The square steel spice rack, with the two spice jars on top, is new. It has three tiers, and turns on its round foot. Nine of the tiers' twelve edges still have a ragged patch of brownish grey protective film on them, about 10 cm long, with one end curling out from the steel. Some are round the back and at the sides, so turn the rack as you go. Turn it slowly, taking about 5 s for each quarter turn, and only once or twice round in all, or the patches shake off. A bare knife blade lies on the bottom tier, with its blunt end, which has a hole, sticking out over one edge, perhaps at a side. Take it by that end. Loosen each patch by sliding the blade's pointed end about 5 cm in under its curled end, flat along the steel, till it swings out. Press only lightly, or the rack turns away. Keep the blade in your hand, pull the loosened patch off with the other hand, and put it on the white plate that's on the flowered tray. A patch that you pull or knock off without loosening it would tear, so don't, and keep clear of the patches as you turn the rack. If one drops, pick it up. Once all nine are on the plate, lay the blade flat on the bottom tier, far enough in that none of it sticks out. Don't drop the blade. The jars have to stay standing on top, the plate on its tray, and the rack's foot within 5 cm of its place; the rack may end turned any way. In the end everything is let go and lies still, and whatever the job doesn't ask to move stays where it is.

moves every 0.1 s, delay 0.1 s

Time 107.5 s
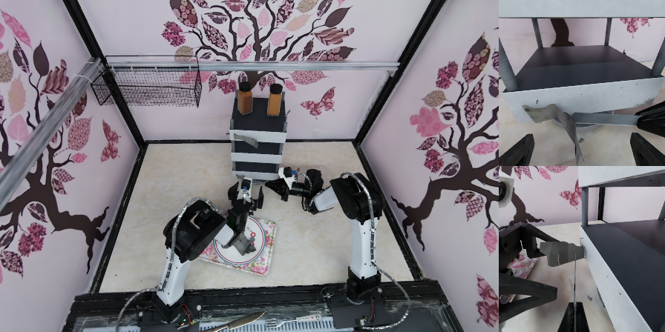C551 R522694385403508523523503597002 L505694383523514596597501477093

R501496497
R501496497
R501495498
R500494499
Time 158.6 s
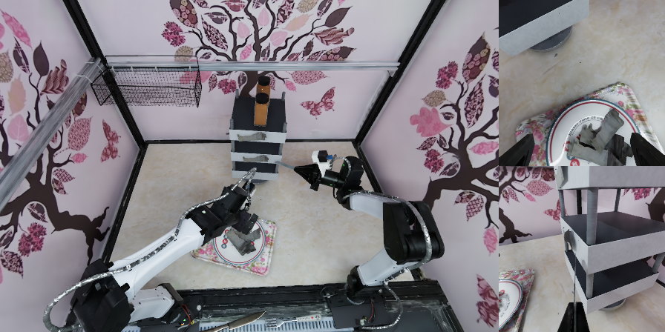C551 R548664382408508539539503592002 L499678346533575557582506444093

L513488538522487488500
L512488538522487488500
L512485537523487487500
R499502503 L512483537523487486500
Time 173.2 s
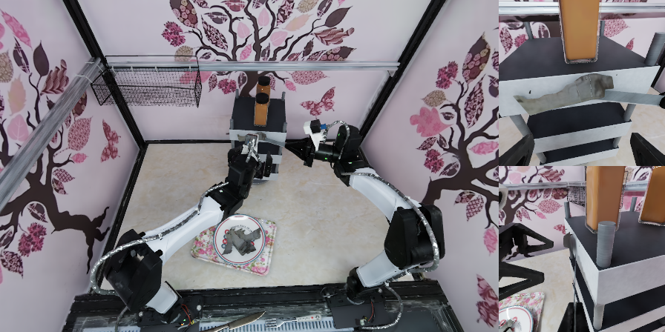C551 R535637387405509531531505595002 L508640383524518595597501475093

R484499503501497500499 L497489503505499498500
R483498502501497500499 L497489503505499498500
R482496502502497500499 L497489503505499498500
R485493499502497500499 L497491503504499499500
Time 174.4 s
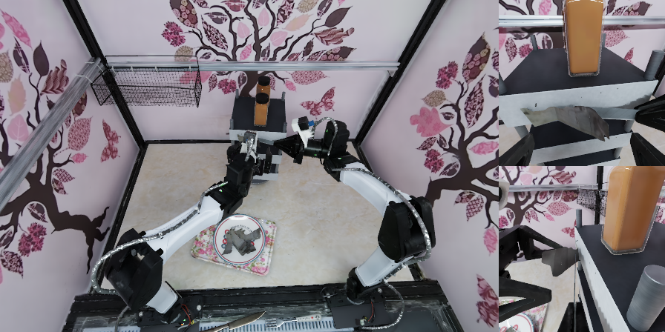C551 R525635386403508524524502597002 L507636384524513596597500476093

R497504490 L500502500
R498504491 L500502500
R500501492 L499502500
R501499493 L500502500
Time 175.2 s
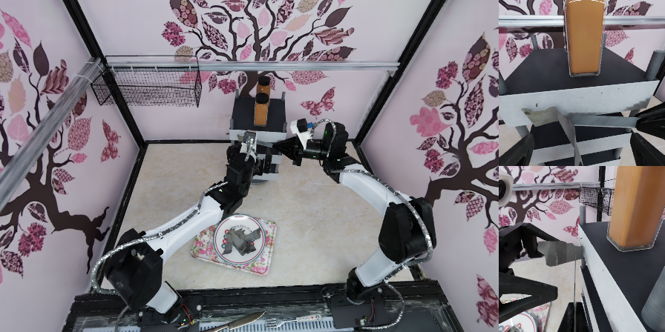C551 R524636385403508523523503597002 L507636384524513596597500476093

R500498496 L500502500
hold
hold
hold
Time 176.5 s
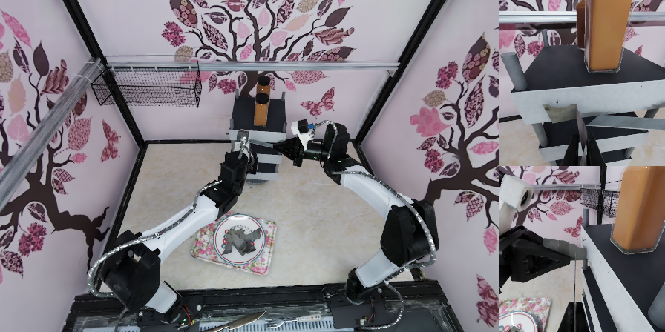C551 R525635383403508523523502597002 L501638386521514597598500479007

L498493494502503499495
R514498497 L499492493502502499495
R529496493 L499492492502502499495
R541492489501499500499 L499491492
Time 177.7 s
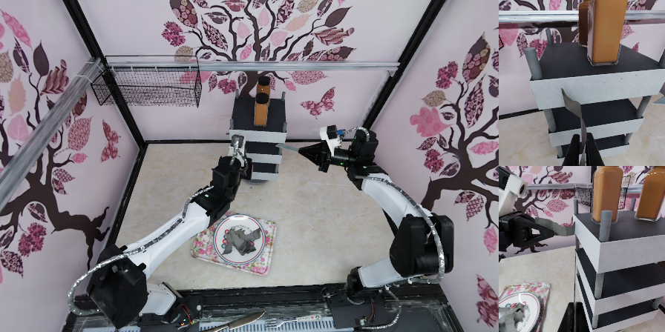C551 R547638380404508527527503596002 L498638379524517596597501476006

R529524492492499501499 L502510473490506504495
R524523494492499501499 L501515469487508505495
R521523495492498501499 L500522465484510507495
R523526495491498502499 L497529461480511508495
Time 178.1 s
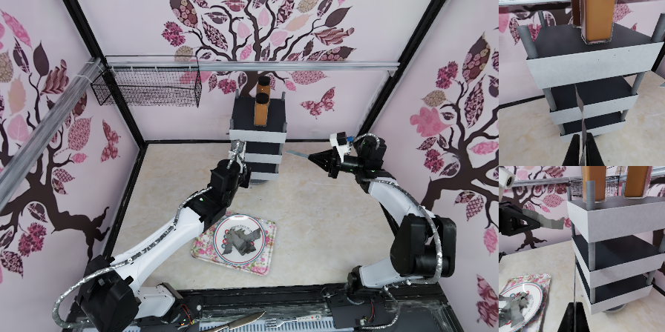C551 R556645379405509529530508595002 L497641372526529592596505471006

R525528495490499502499 L496533460479512509495
R523531498489499503499 L494539462478512510495
R519531500489499503499 L492543464477512510495
R511523500491498503499 L495532473483510507496
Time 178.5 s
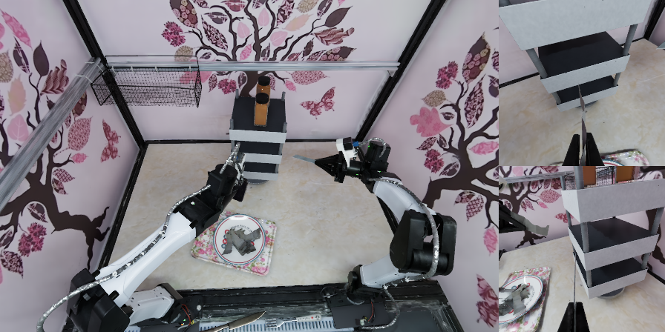C551 R564652379405511530532513594002 L495650362531549582592507461006

R510520502491499503499 L492533475483509508496
R510518504492499504499 L491534474482510508496
R510514504493499504499 L493528477485509507496
R509516508493499504499 L492532475484509508496
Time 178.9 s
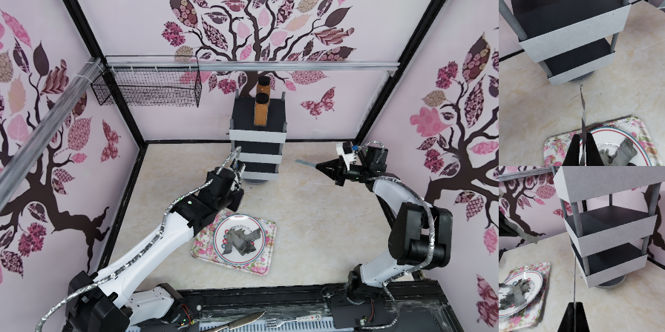C551 R566659381406513531533519593002 L492660356531565569588507453006

R507515510493500504499 L492535473482510509496
R505511509495499504499 L493530478485508507496
R502512514495500504499 L491533476483509508496
R500515517494501504499 L490537473482510509496
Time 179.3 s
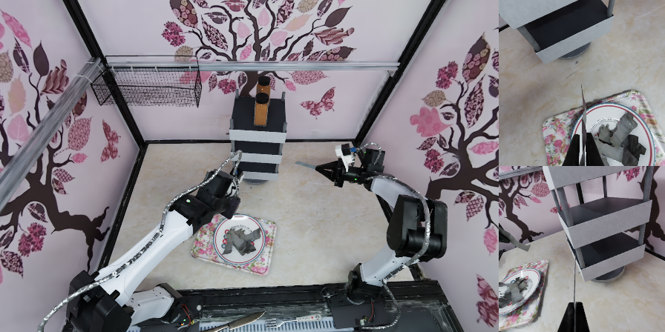C551 R568664383406513531533523591002 L489668351530576557584507447006

R498520521492501504499 L488541470479511510496
R496525521490501504499 L486544467477511510496
R494524521490501503499 L491545468479511509496
R493520519492501503499 L495544470481510508496
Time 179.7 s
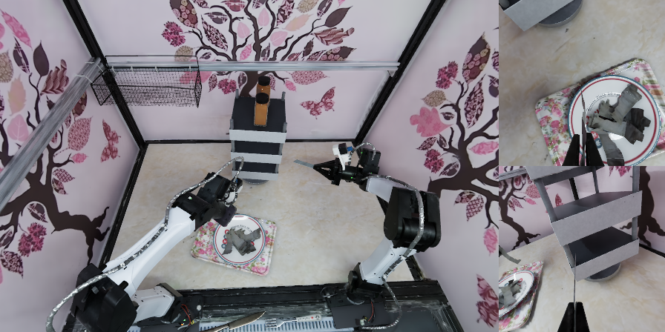C551 R568670389406513532534528590002 L485679344525588540579505439006

R495515517493502502499 L499540474484509506496
R496510515495501502499 L506532482490507504496
R497508513496501502499 L510525487494505501496
R498506512496501502499 L513519491497503499496
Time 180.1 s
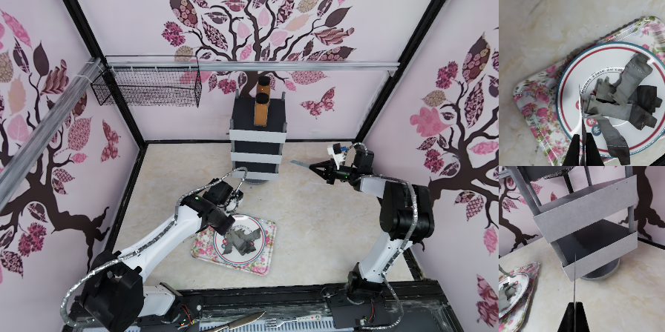C551 R566674393406513533535533588002 L483692338520595525575501434006

R498504511497500502499 L513515495
R499503509497500501499 L512512497
R499503509 L511510497
R499503508 L510509497
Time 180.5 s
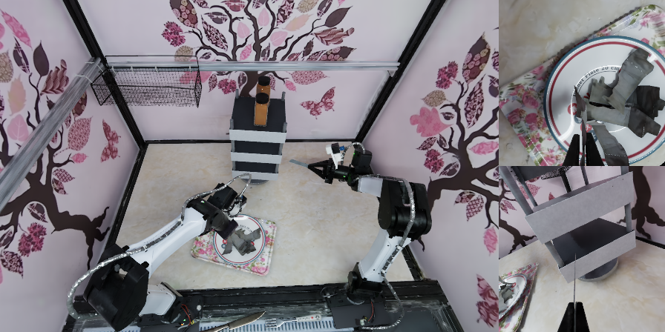C551 R565675395407513533536534587002 L485696337521595524574501432006

R498504508497500502499 L509509496
R498505507496500502499 L509510496
R499505507497500502499 L508509496
R500505505497500501499 L506507496
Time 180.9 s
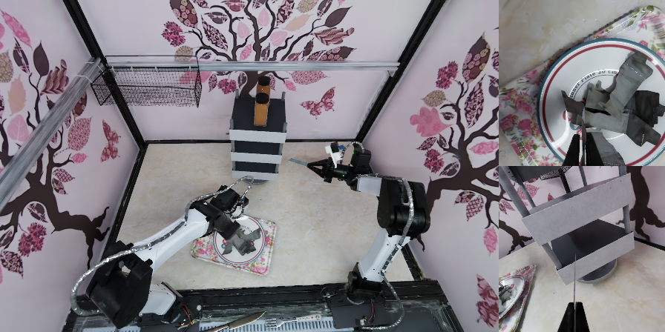C551 R565675396407513534536534587002 L487698337521595524573500432006

R500505505497500501499 L504504497
R500505504496499501499 L503503496
R500505504496499501499 L502503496
R500504504496499501499 L502503496
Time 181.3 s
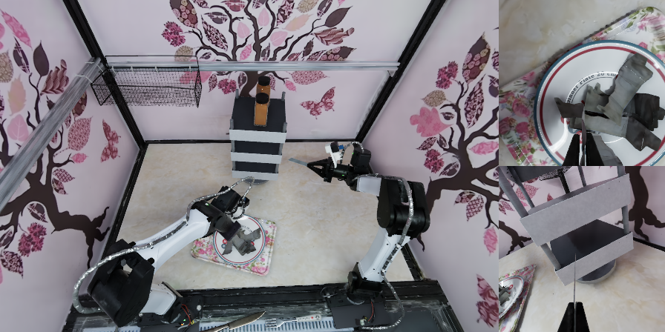C551 R565676396407513534536534587002 L488699337522595524574500432006

R500504503497499501499 L502503496
R500504502497499501499 L501502497
R499502500 L501501498
hold
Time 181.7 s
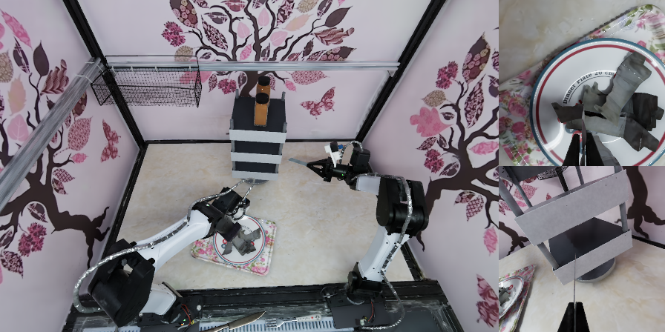C551 R565677397407513534536536586002 L488700336522595523574500433006

hold
hold
hold
R486503505499500501499 L500500499500501500540
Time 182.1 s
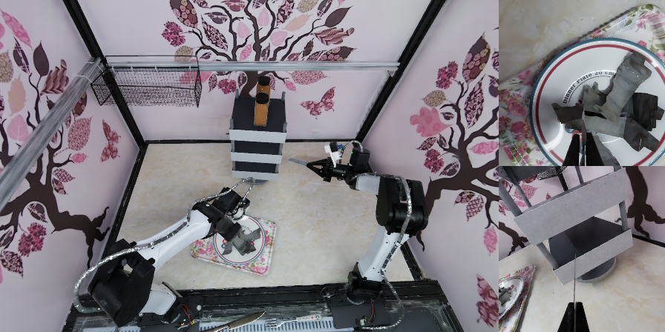C551 R565677397407513533536536586002 L488700336522595523574499433006

R474506511 L500500499500501500540
R467507514 L500500499500501500540
R470504515501503499499 L500500500500501500517
R479498516502505499499 L500484500502500499509
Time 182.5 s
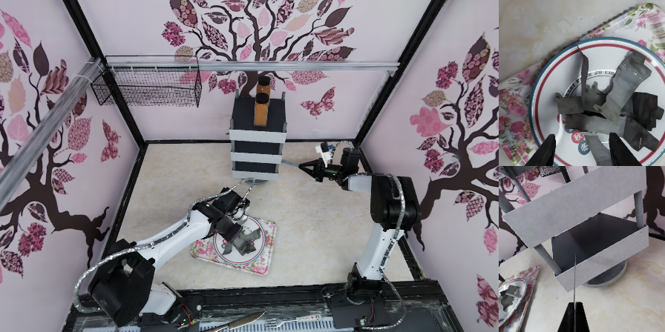C551 R555680398405513529532540586002 L488700336522595523574499433055

R484495517503505499499 L500469501503499499500
R486497516503505499499 L500457501504498498500
R483500515502505499499 L506451509511495494500
R479501515502505499499 L508455513516491491500
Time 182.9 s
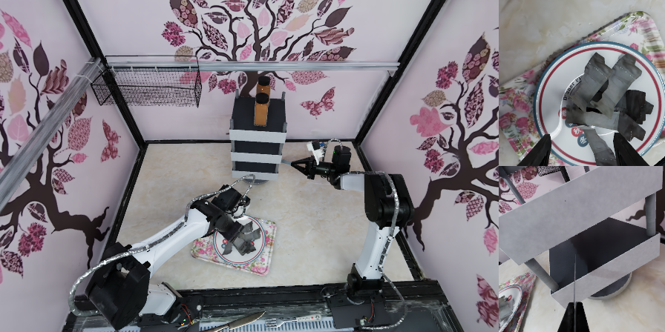C551 R548680401405514529532540586002 L489694336523594524574499433060

R478501516502504499499 L508467513518489490500
R478500516503504499499 L508473517520487489500
R481499516503505500499 L507480518521486488500
R482500515503505500499 L508481520522485488500
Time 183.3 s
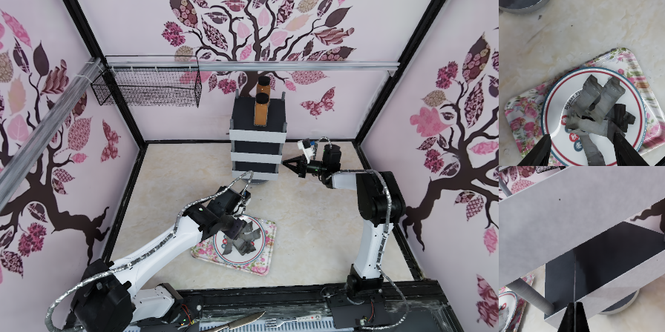C551 R540681403405514529532540586002 L492686338530587539578501438060

R484500515503505500499 L509480522523484487500
R484499515503504500499 L510478524524484486500
R486498514503504500499 L509479524524484486500
R488498513503504500499 L508479524522484487500
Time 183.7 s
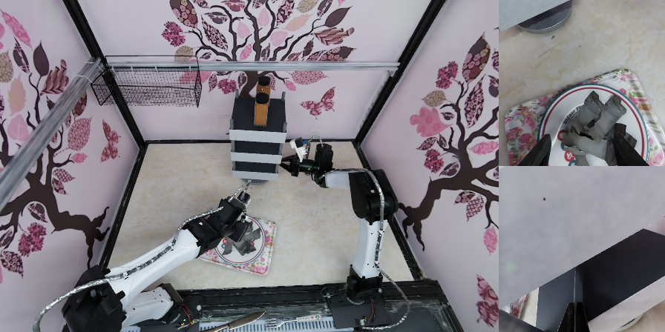C551 R533682406405515529532540586002 L495686340532577555584504446060

R492499511503505500499 L506478522519486488500
R495500510503505500499 L506477521519487488500
R496501510503504500499 L505480520518488489500
R496501510503504500499 L505483517517488490500
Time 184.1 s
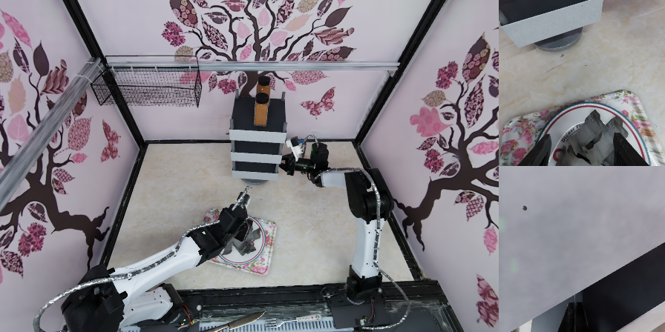C551 R530682407405514529533540586002 L498685343532565569589504455060

R495501508503503500499 L505481517518488489500
R496501507503503500499 L505480516519487488500
R497501506503503500499 L503480515518488489500
R498502506502503500499 L501480513514490491500
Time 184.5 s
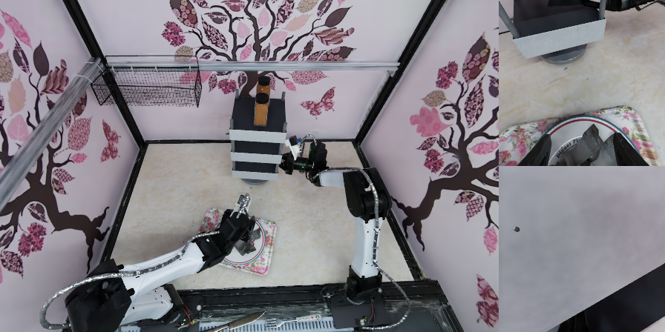C551 R528681408405513529532538587002 L500685345531554578592503461060

R500502505502503499499 L499480512510492493500
R500502505501503499499 L498482510507494494500
R500503505501503499499 L497486507505495496500
R500503505501503500499 L497488506504496497500
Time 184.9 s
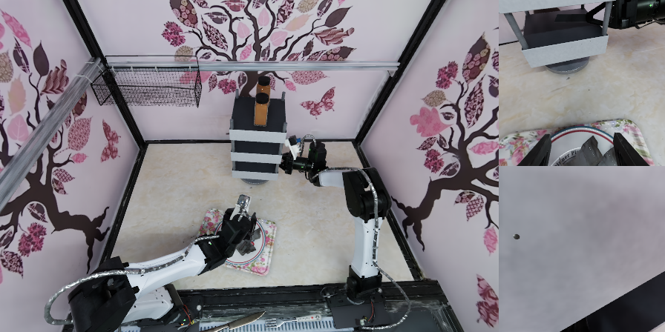C551 R528681408405513530532537587002 L501682347530547583594502465060

R501503504501503500499 L498491505504497497500
R501503503 L499493503503498498500
R501503502 L499495502
R501503500 L499498501
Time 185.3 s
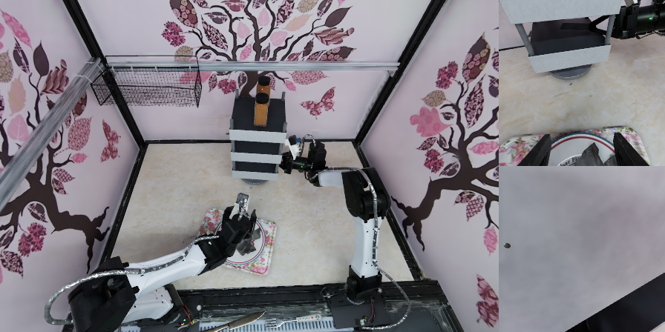C551 R528681410406513532534536587002 L501680348529543586595500468060

R501503499
R501503499
R501503498
R500503498
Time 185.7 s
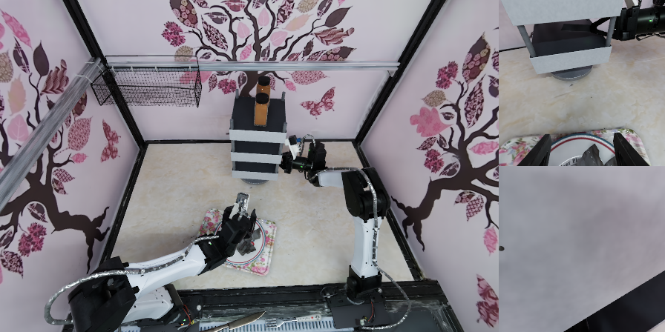C551 R528681410406513533535535587002 L500680348528543586595500469060

R500503498
R500503498
R500503498
R500500499498500499533
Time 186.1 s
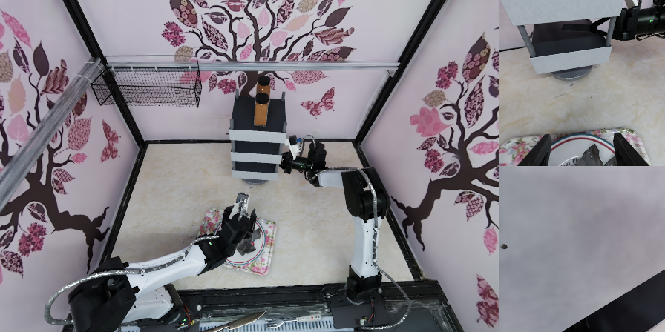C551 R528681410406512533535535587002 L500680348528543586595500469060

R500497499498500499533
R501499501497500499522
R501502504496501499500
R501498505496501499500
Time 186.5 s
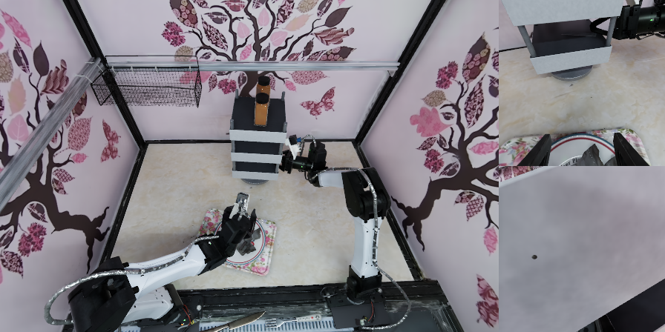C551 R528680410406511532534534588033 L500680348528543586595500469060

R501495506497500499500
R509491503498500499500
R517488499500500499500
R524488496
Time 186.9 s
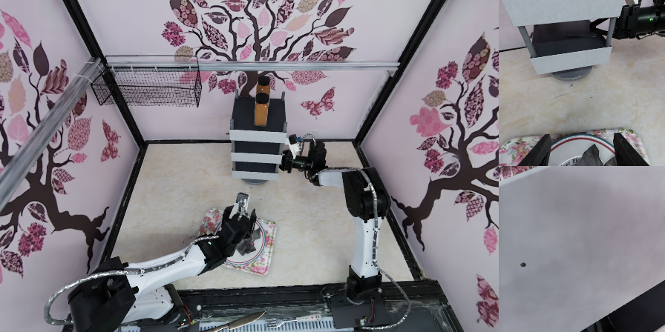C551 R528680410406512532534535587034 L500680348528543586595500469060

R529489492
R534485489
R535479487503499500500
R535473486505498500500
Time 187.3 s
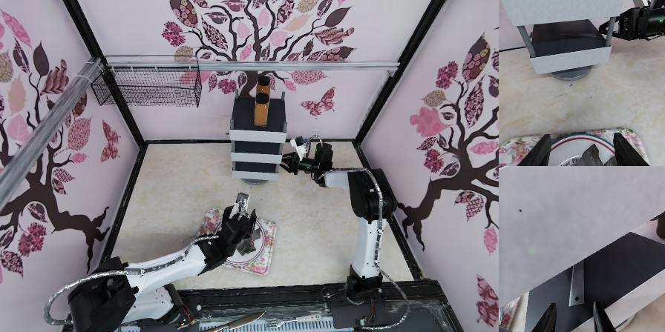C551 R536682408407515533536539584034 L501680348529543586595500468060

R533467486507497501500
R528466487508497501500
R519470489507497501500
R515474490506497500500
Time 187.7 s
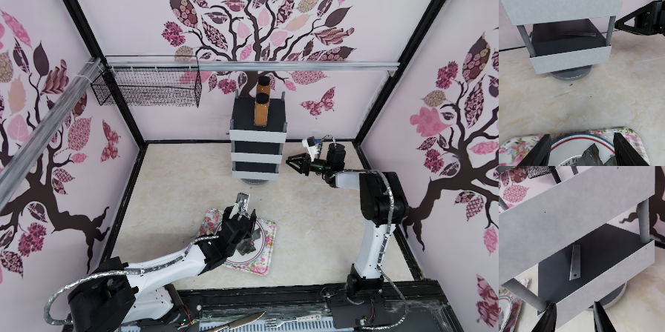C551 R546679406407515534537540584034 L501680348529543586595500468060

R514477491506497500500
R514477491506497500500
R513477491506497500500
R514477493506498500500
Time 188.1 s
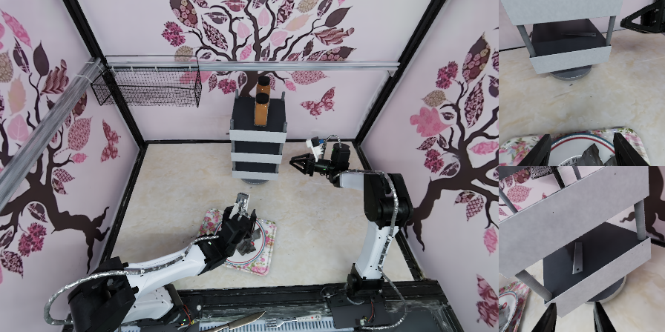C551 R549678404407515533536541584034 L501680348529543586595500468060

R513477493506498500500
R512477492507498500500
R511477492507498500500
R509478493507498500500
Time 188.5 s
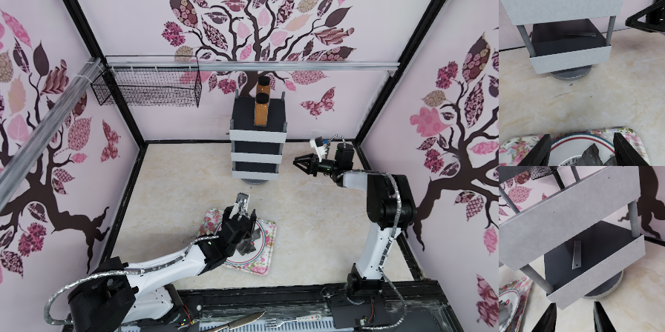C551 R553678403407515533537542583034 L501680348529543586595500468060

R506478495507498500500
R504478495507497500500
R504478496507498500500
R504478496507498500500
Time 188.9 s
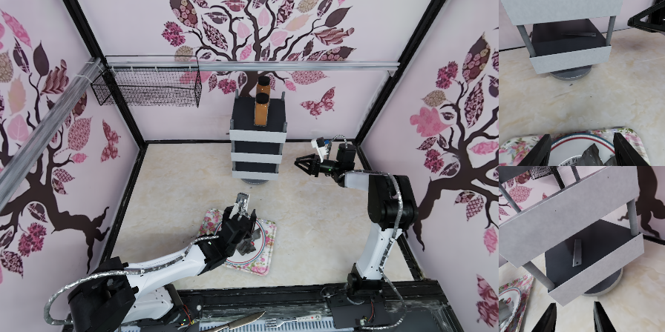C551 R553678402407515533536542583034 L501680348529543586595500468060

R504477497507498500500
R503480498507498500500
R502486499505499500500
R500493501
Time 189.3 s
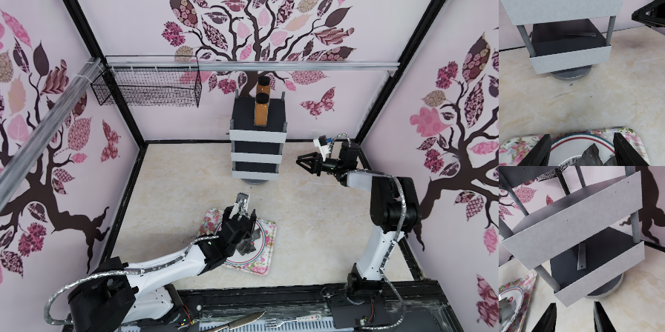C551 R554673401406514532535538586034 L501680348529543586595500468060

R500496502
R500497502
R500497502
hold
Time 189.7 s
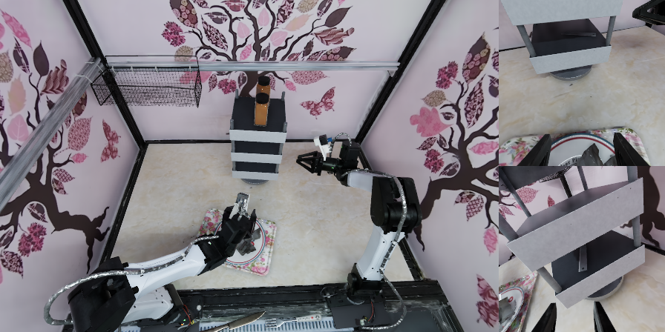C551 R554672401406513532535537586034 L501680348529543586595500468060

hold
hold
hold
hold
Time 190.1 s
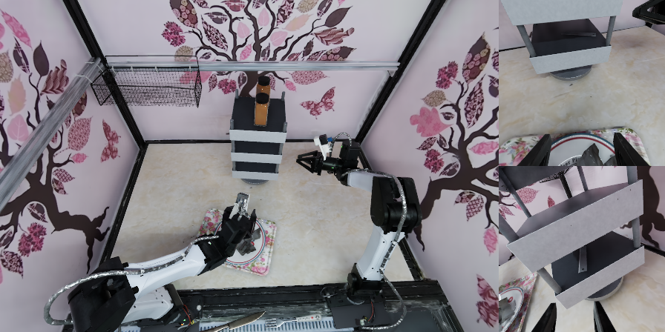C551 R554672401406513532535537586034 L501680348529543586595500468060

hold
hold
hold
hold
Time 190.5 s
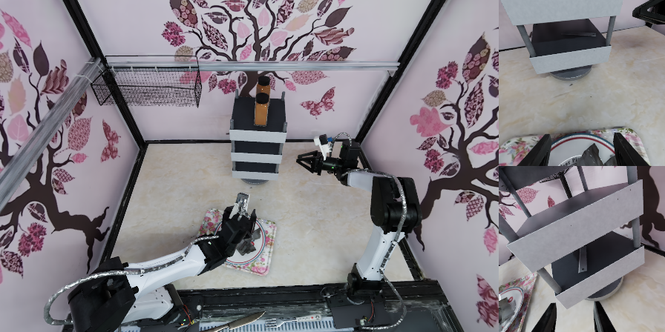C551 R554672401406513532535537586034 L501680348529543586595500468060

hold
hold
hold
hold
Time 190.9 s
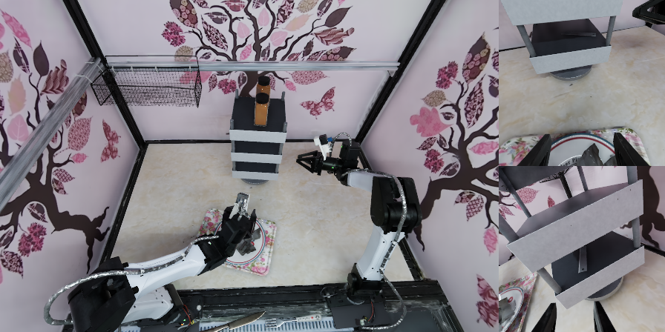C551 R554672401406513532535537586034 L501680348529543586595500468060

done
